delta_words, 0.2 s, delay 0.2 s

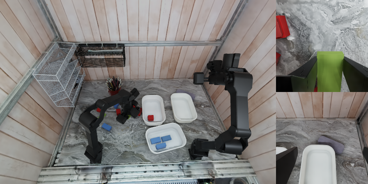R 372 497 514, -3 67 74, 100 0 3, 86. L -70 819 455, 1 100 0, -53 1 -85, 26. Camera 875, 0 77 64, 100 0 0

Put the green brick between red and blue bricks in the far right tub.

R tipaway 0 L right 100 up 77 away 8 tipaway 7 ccw 11 tipright 8 close 26
